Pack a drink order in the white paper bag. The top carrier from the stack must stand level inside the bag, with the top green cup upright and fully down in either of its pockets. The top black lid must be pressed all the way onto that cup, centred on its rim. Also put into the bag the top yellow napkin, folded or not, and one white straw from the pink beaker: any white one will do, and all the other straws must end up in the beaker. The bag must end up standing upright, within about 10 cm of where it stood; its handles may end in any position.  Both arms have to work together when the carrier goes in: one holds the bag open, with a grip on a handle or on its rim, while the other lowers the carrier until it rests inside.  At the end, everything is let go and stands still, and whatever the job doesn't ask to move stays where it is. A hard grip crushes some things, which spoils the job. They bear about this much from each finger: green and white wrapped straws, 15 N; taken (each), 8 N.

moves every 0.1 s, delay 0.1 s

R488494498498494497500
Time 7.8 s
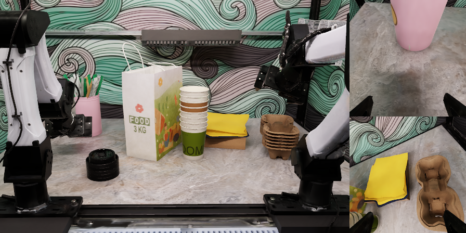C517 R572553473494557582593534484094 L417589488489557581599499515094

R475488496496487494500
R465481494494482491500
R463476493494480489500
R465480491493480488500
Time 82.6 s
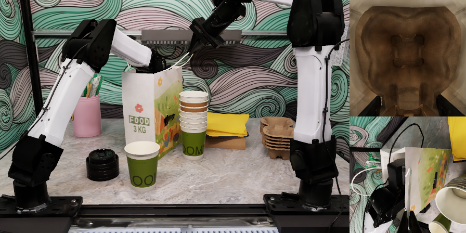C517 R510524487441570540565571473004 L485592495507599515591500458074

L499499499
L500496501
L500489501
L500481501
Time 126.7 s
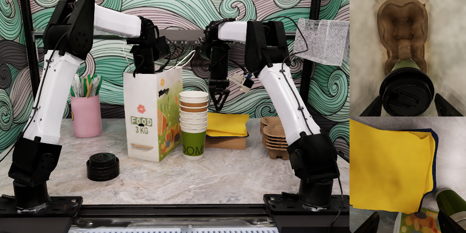C517 R537570504501600505493505400080 L482567483509599512591497458070

L495477498498500505495
L493487494497500505495
L492495491497500505495
L494496494498500504495
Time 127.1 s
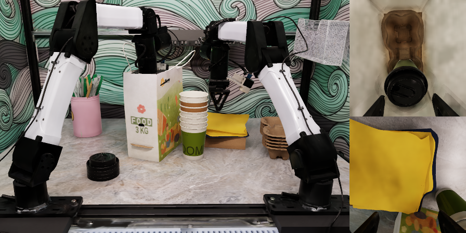C517 R537570504501600505493505400080 L482561484508599511591497458063

L496495498500501503500
L497494499
L497494500
L497496500
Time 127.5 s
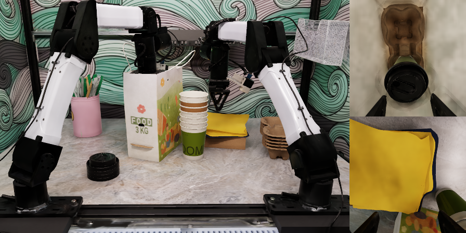C517 R537570504501600505493505400080 L482560483507599509591498458059

L497498501
L498500501
hold
hold
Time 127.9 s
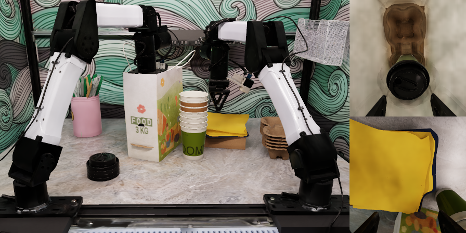C517 R537570504501600505493505400080 L481560483505599510591500458059

hold
hold
L500485497507497497495
L500470494514495494495
L499452493520495490495
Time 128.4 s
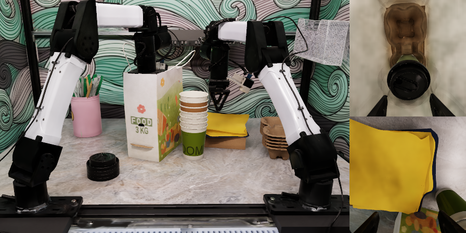C517 R537570504501600505493505400080 L481560482504599511591501458055

L501434498526496487500
L500424502529496485495
L499427502528497486495
L498431498526497487495
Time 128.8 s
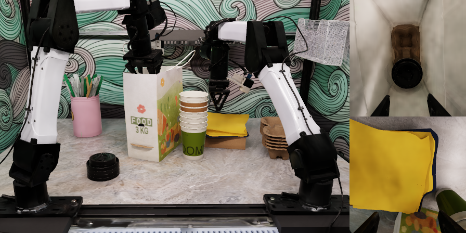C517 R537570504501600505493505400080 L480542480514593533591501459050

L497430497525497488495
L485436489525494488495
L473442482524492489495
L462461481520490491495
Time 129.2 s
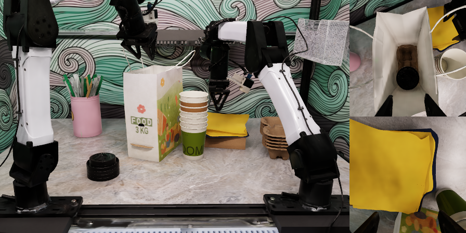C517 R537570504501600505493505400080 L478525477522582553592501460042

L458476486515489492495
L458492491511489494495
L459501506508491495495
L461504515507494495495
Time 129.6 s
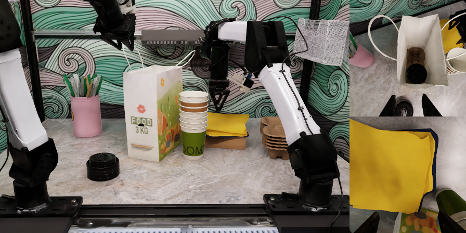C517 R537570504501600505493505400080 L465520470520574565595502468035

L463502522508497495495
L480498516507501495495
L484496517508505495495
L483496521508506495495
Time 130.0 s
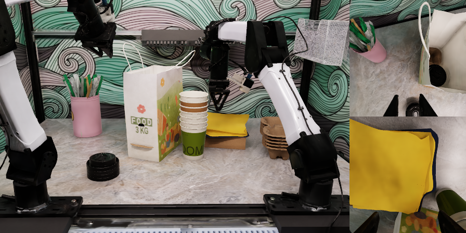C517 R537570504501600505493505400080 L451524476515573567597502476027

L475500525508506495495
L484498519508506496495
L488499521508507496500
L486501524507508497500
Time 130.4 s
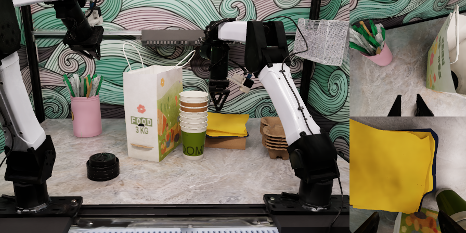C517 R537570504501600505493505400080 L442526481516571569597501477021

L478504529507507497500
L483504523506506497500
L486504522506507497500
L484502524507507497500
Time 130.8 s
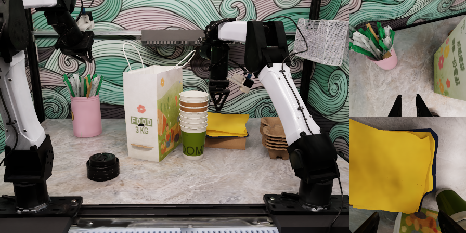C517 R537570504501600505493505400080 L433530488518570569597500475021

L477504529507507497500
L483501523507506497500
L484499523508506497500
L483496525509507498500
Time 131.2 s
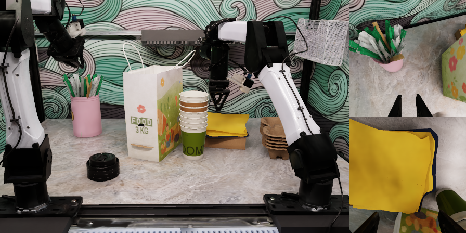C517 R537570504501600505493505400080 L425535495520570569596499474021

L478497528509506498500
L481496525508505498500
L486491522509506498500
L490486520510506498500
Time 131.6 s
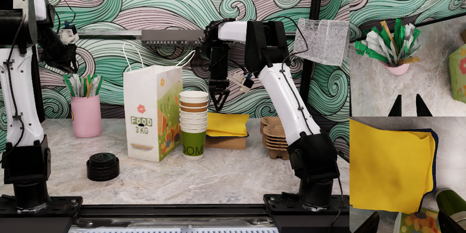C517 R537570504501600505493505400080 L417539500521570568596497473021

L489486519510505499500
L489489517509504499500
L492490514508504499500
L494488513508504499500
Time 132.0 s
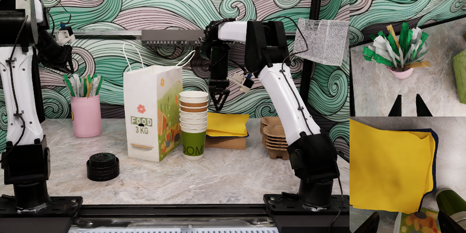C517 R537570504501600505493505400080 L413541504523569569596498471021

L495487512508504498500
L495487512508504498500
L495488512508503498500
L495488511507503499500
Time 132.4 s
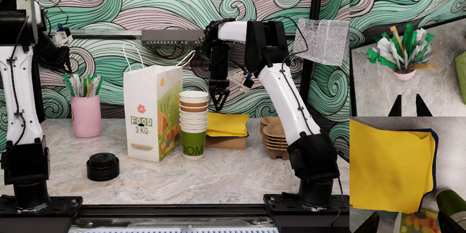C517 R537570504501600505493505400080 L411541506524568570595498470021

L497487510507503499500
L499486508507503499500
L500486506507503499500
L501487505506502499500
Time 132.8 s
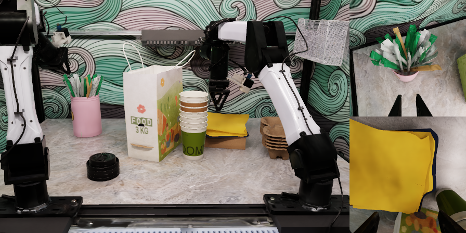C517 R537570504501600505493505400080 L409541508524567570595498469021

L501487505506502499500
L501487505506502499500
L501488505506502499500
L500490503505501499500
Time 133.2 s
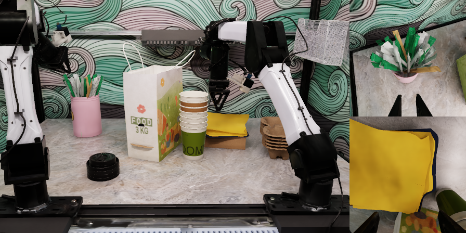C517 R537570504501600505493505400080 L409540509525565572595498468021

L501493502503501499500
L501496500
L501498499
hold
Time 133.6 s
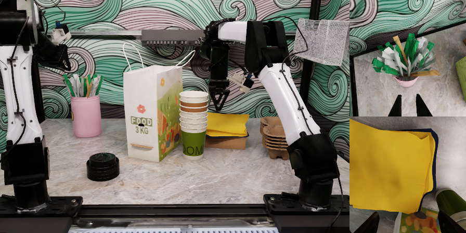C517 R537570504501600505493505400080 L410538509527563573594498467021

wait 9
R499512499 L504508510
R498524497500502500500 L508517522500502501500
R498528497 L509522528
R496526503504504501500 L510531534
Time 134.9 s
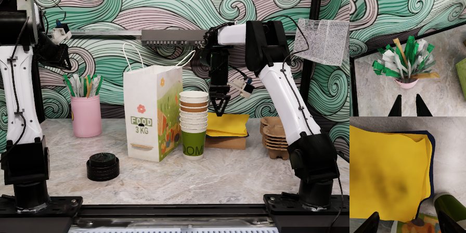C517 R539579501503600498492499400080 L411539512528561574594499465021

R494520508507504502500 L509534534498501500500
R493515508508504503500 L507528530
R493511508508503503500 L505522527
R493507508507502502500 L504518523
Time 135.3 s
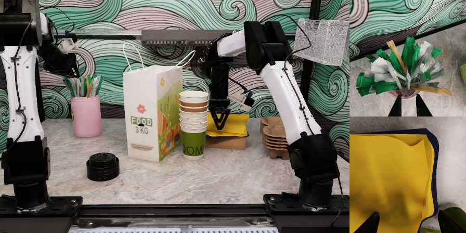C517 R539587500503600499489499401080 L414547519530563572593498463021

R493503508506501502500 L504517522
R493499507505501502500 L503516517
R494500504504500501500 L503517515
R495501502503500501500 L503517514
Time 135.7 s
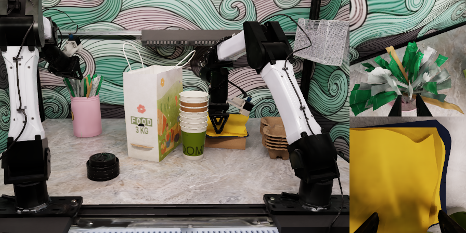C517 R538590502502600503488503401080 L415549524529562573593499463021

R496502501 L503517514
R496503501 L503518514
R496505501 L503519514
R496506501 L503518513
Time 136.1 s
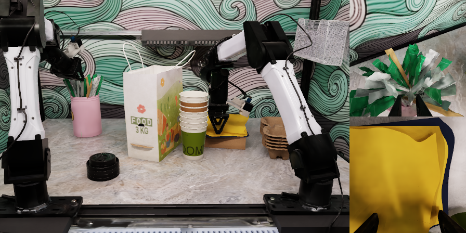C517 R538590502501600504488504401080 L415550526529561573593499464021

R496505501 L503516511
R496505501 L502515508
R496505501 L501513507
R496505501 L501513507
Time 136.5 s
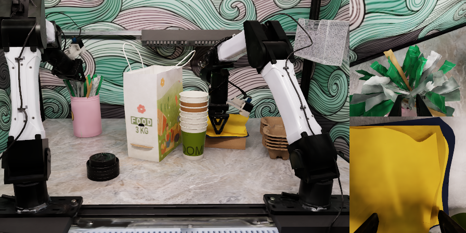C517 R538590502501600504488504401080 L416551527529561573593499464021

R496505501 L501513506
R496505501 L501514506
R496505500 L501513505
R497505500 L500508503
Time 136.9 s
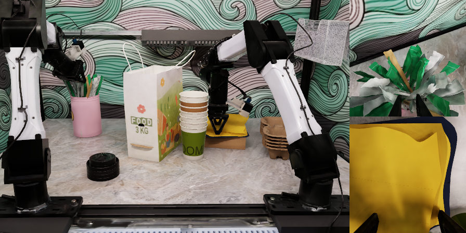C517 R538591502501600505487505401080 L416554528529563573593499464021

R498504499 L500503502
R499504498
R499504498 L500498501
R499503498
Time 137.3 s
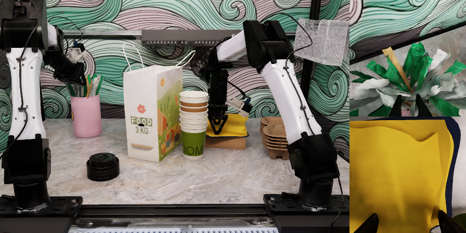C517 R537591503501600506487506401080 L416554529528563572594499465021

R500503498
R500503498
R500503498
R500503498
R500503498
R500503498
R500503498
R500503498
R500503498 L502500499
R500503498 L504500498
R500503498499500500460 L503500498500500500486
R500503498499500500460 L502500498500500500486
